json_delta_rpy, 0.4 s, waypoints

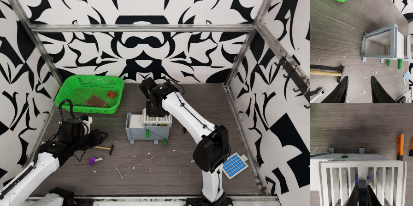R 365 -78 197, 33 0 -95, -1 -100 0, 11. L 274 176 136, 55 -48 -69, 7 -79 61, 34. Camera -108 -57 884, 62 -1 -79, -1 -100 1

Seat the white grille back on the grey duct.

{"right": {"position": {"x": -4.1, "y": 0.6, "z": -1.1}, "rotation": {"roll": -0.2, "pitch": -0.5, "yaw": -0.4}, "grip": 0.00}, "left": {"position": {"x": -0.2, "y": -0.1, "z": 0.0}, "rotation": {"roll": 0.1, "pitch": 0.0, "yaw": 0.0}}}
